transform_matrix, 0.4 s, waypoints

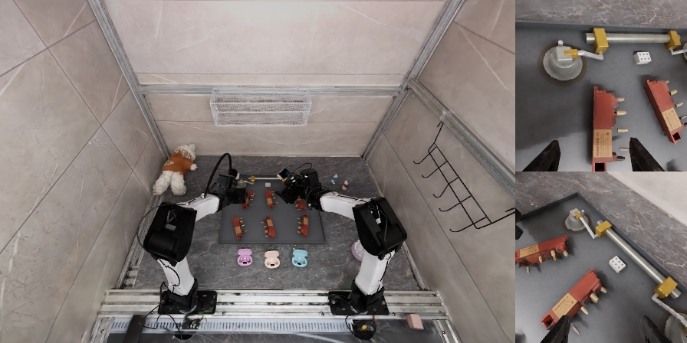R 444 -56 106, 56 60 -57, 76 -64 7, 60. L 427 139 78, 57 -37 -73, -21 -93 30, 59. Camera -121 62 902, 64 0 -77, 0 -100 1
right matrix: 0.326 0.764 0.557 0.444 0.478 -0.642 0.600 -0.056 0.816 0.071 -0.574 0.106; gripper: 0.060
left matrix: 0.791 -0.210 0.575 0.427 0.021 -0.929 -0.369 0.139 0.612 0.304 -0.730 0.078; gripper: 0.059

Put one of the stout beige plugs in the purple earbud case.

right matrix: 0.190 0.964 0.184 0.447 0.652 -0.264 0.711 0.037 0.734 -0.015 -0.679 0.077; gripper: 0.042
left matrix: 0.806 -0.225 0.547 0.426 0.017 -0.916 -0.401 0.129 0.591 0.333 -0.734 0.076; gripper: 0.042
